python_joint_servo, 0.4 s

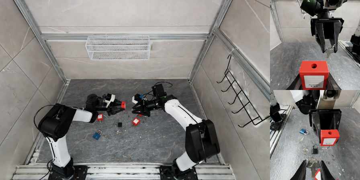R joints 18 90 65 -34 -57 -53, 296 -60 207, 0 89 -46, 100 -2 -2, 22. L joints -20 111 48 65 70 -1, 334 13 187, 0 -100 0, -100 0 0, 38. Camera -120 -65 880, 65 0 -76, 0 -100 0
right.servo_j([0.317, 1.572, 1.141, -0.585, -0.994, -0.917])
right.gripper.move(0.022)
left.servo_j([-0.354, 1.945, 0.843, 1.131, 1.220, -0.023])
left.gripper.move(0.038)

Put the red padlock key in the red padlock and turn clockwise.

right.servo_j([0.278, 1.615, 1.021, 0.261, -1.292, -0.334])
right.gripper.move(0.012)
left.gripper.move(0.000)
